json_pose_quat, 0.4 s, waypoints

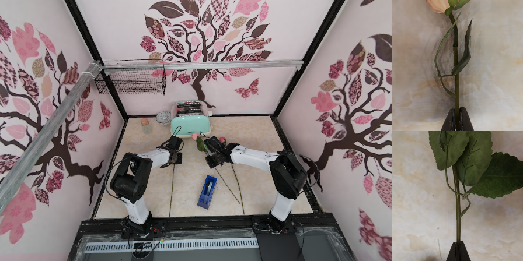R 317 -36 75, 35 19 -92, 46 -89 0, 3. L 358 179 29, 40 -4 -91, -8 -100 1, 3. Camera -128 70 884, 64 -2 -77, -3 -100 0
{"right": {"position": [0.317, -0.036, 0.075], "rotation": [0.050, -0.951, -0.232, -0.198], "gripper": 0.003}, "left": {"position": [0.358, 0.179, 0.029], "rotation": [0.014, 0.978, -0.036, 0.207], "gripper": 0.003}}

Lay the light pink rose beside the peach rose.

{"right": {"position": [0.317, -0.037, 0.072], "rotation": [0.046, -0.952, -0.229, -0.198], "gripper": 0.000}, "left": {"position": [0.359, 0.178, 0.018], "rotation": [0.010, 0.978, -0.034, 0.206], "gripper": 0.000}}
